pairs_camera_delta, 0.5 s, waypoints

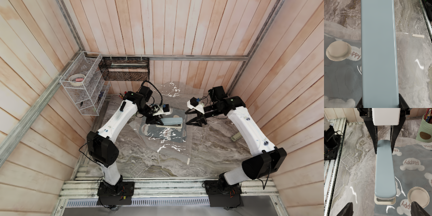R 137 53 700, -85 31 42, 6 -75 66, 66. L -1 77 754, 67 52 53, -8 76 -64, 32. Camera 881, 1 -63 -78

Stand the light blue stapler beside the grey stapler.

R: position x=-41 y=+16 z=+32 rotation rx=+1.7 ry=+1.4 rz=+1.1 grip=-1 | L: position x=-1 y=+0 z=-1 rotation rx=+0.2 ry=-0.3 rz=+0.0 grip=-10
